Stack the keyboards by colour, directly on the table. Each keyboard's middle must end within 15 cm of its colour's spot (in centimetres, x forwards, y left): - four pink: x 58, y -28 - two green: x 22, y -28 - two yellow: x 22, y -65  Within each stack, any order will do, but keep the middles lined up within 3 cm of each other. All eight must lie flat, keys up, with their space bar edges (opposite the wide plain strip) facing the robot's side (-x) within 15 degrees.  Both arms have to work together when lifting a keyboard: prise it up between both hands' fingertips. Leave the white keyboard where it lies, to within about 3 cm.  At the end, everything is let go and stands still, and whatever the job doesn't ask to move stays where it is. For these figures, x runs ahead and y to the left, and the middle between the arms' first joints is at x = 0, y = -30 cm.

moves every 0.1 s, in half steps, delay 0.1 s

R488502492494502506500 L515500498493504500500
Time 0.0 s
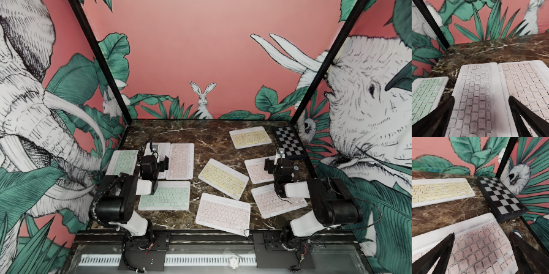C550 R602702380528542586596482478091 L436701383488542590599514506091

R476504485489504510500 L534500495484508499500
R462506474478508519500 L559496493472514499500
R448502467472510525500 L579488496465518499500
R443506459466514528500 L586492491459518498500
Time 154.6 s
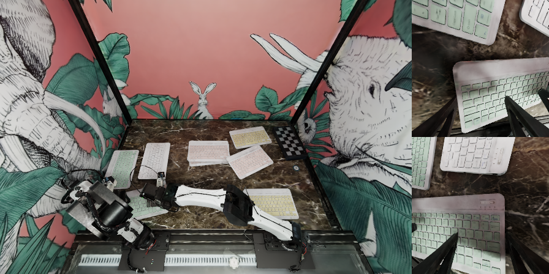C550 R446715331462586535592531524080 L404712322521595521593474526078

R425368509508500550500 L547462497500496478500
R420366511509498553500 L540472497500496478500
R416366513509498556500 L537474498500498481500
R414366512509498556500 L536474499502498482500
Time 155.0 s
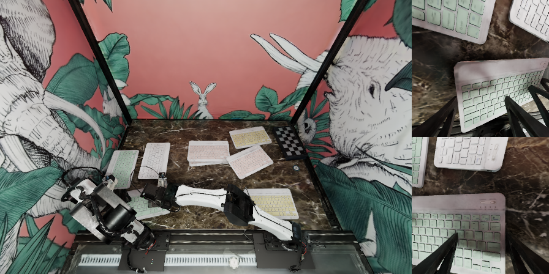C550 R448715330465587534593529524080 L406709322522595520592473527078

R414366512509498556500 L533474500502498482500
R413368513511500557500 L533476500502498482500
R412372515512500555500 L532480499501500484500
R412384515512500552500 L533488493498500485500
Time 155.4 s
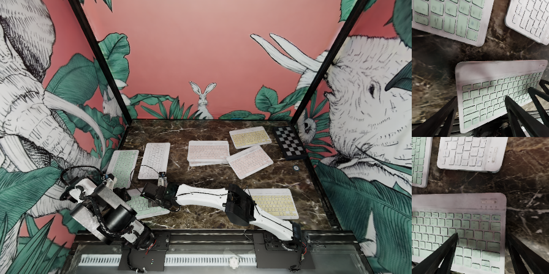C550 R448712330463587533592530524080 L405707323522595522592472527078

R411384521513500558500 L547488490495500482500
R423398524513502558500 L549494501499500487500
R434402529513504558500 L549498512503502492500
R446410529513506558500 L561502513501502491500
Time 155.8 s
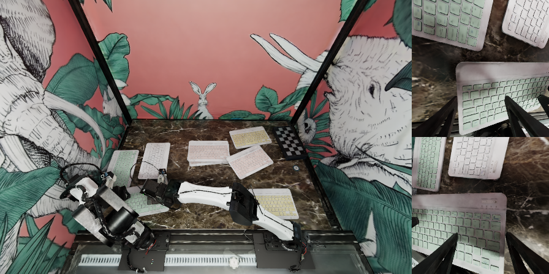C550 R449706331461585534592533523080 L406705325520595524593474526078

R453422532512506555500 L566508509498500489500
R460436534512506552500 L571508507497500486500
R460440534513506551500 L571508505496500488500
R459442535514506549500 L568508505498500489500
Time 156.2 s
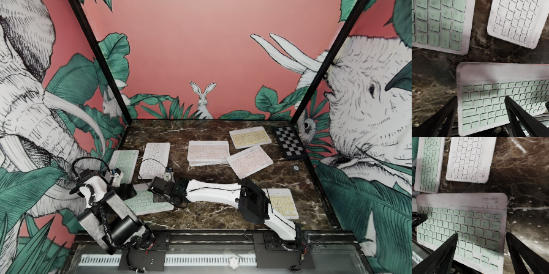C550 R456703332460584535591535521080 L413705329519595524594475523078

R459442535514506549500 L565508506498500489500
R459442535514506549500 L561508505498500489500
R457442537514506549500 L560508507496500491500
R456442536514506549500 L556508509498500492500
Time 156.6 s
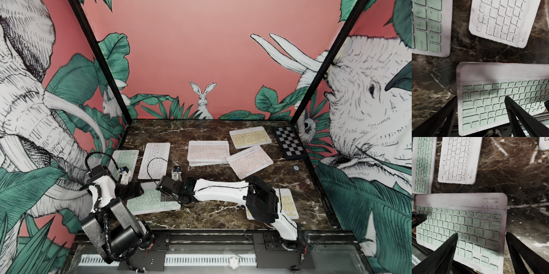C550 R464703333461585536592534518080 L421705331521595524595474520078

R455442538515506547500 L553506510498500492500
R453442536515504547500 L548506510499500494500
R452442538515504547500 L547506511499500494500
R452442538515504547500 L546506513500500496500
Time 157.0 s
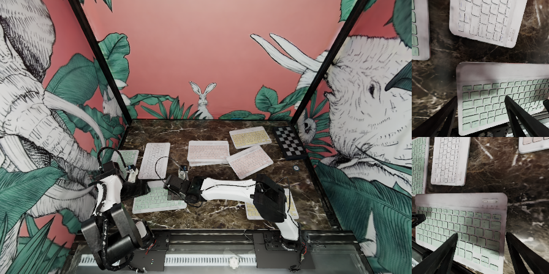C550 R471703334463585537593534516080 L428705333522595523595473518078

R451442540517504548500 L542504515500500496500
R449442539517504548500 L541506517502500497500
R449442539517504548500 L541504521502500497500
R450442542517504548500 L542506524504500498500
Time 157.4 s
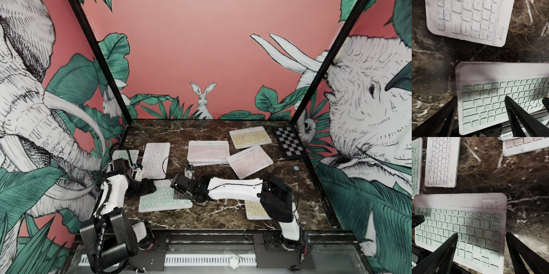C550 R478704335464585538593533514080 L435705335524595521595473516078

R450442542518504550500 L539506527504502498500
R449440543518504550500 L539506532
R449440543518504550500 L540506535507500497500
R450440544517504548500 L541504540508500498500
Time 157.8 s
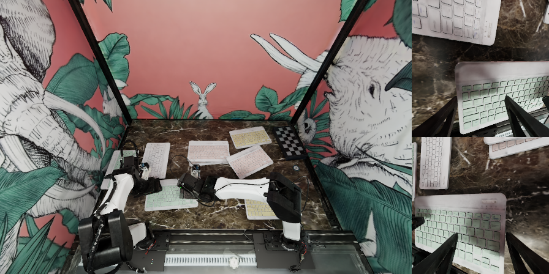C550 R485704336465585539594533511080 L442705336525595518595473514078

R450440544517502548500 L542500546511502498500
R451442543518502547500 L542498550513502499500
R453442541518500547500 L543494556515502498500
R454446539519500545500 L546490565521502497500
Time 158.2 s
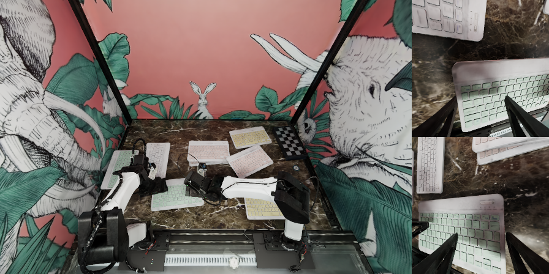C550 R491703338466585541594534508080 L448707335525596513596473513078

R456448539519500545500 L549484572524502496500
R458450540517500544500 L551480580528502497500
R461450542517500544500 L556478588529502495500
R463450543518500542500 L560476593532504494500
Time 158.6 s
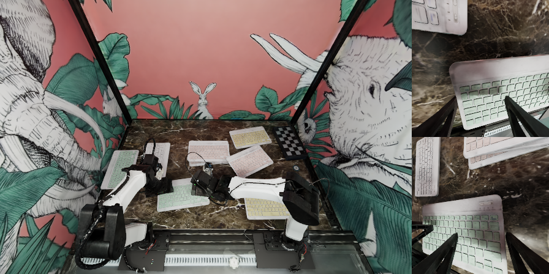C550 R498703339466584542593535506080 L455708335525597508596474511078

R467452541516500541500 L564474597533504493500
R473456539516498541500 L570472599536504492500
R477458540516498539500 L575470602539506491500
R477460540514500537500 L575470602539506491500
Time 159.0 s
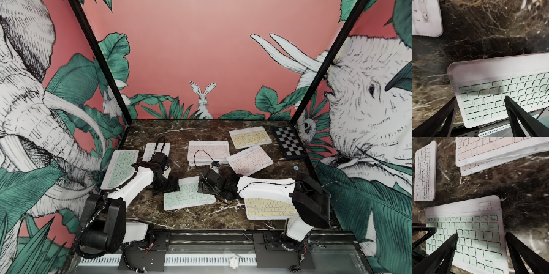C550 R505702342466583544593537504080 L462708336525597505596475509078

R474462540515500536500 L574470604540506490500
R464476538515500533500 L566472601539506487500
R456488539514498530500 L562474599540506485500
R448504538514498530500 L547488601544506487500
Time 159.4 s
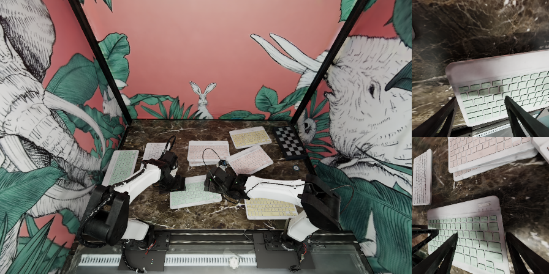C550 R512702343467582546593537501080 L469709338524597503597476506078

R446518537515500529500 L538500605546504487500
R451530533513500525500 L528512598544504490500
R456536529511500519500 L521518587540502493500
R458530528511500519500 L518514580539502494500
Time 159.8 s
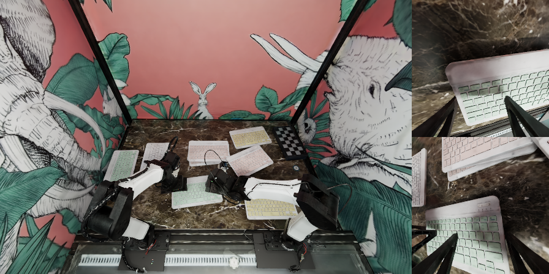C550 R513707344467582547593537500080 L470713339524597503597476505078

R467526526509500515500 L511508576535502497500
R473522523509502513500 L507504571534502498500
R478520524508502510500 L505502570533502500500
R483520523508502510500 L501500569533500500500
